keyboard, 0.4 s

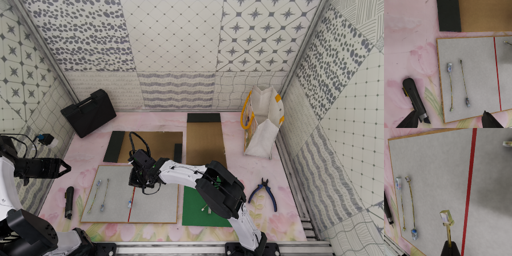R -241 820 368, -58 80 13, 81 58 3, 1. L -479 667 352, 25 87 42, 97 -22 -11, 63. Camera 896, 0 77 63, 100 0 0

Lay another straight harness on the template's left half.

R> a44 f11 w3 k2 q2 j3 x1 L> x1
